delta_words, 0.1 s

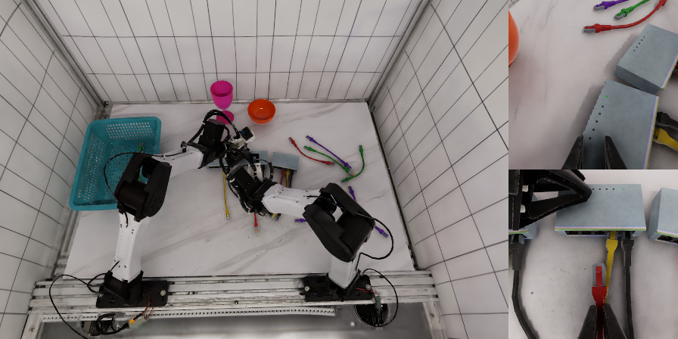R 11 873 424, 0 76 65, 100 -2 2, 5. L -15 878 553, 74 59 32, 39 1 -92, 16. Camera 915, 1 88 48, 100 -1 0

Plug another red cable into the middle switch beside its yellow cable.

R left 1 down 4 away 9 tipaway 0 close 5 L left 3 down 11 near 4 tipnear 2 ccw 1 tipleft 1 open 1
